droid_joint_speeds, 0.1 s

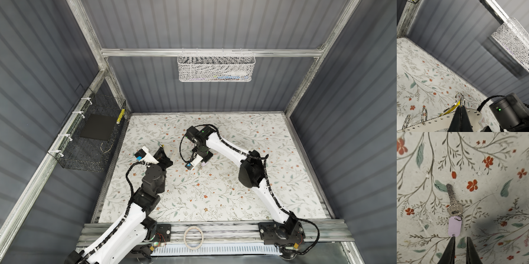R joints 46 144 138 -80 -1 -91, 342 55 57, 1 5 -100, 68 73 4, 13. L joints -29 42 22 15 -32 -42, 300 242 245, 100 6 -8, 9 -77 63, 2. Camera -104 78 900, 61 -1 -79, -2 -100 0

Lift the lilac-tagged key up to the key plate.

[0.05, 0.07, 0.07, 0.00, 0.07, -0.04, 0.86, 0.00, 0.00, 0.00, 0.00, 0.00, 0.00, 1.00]
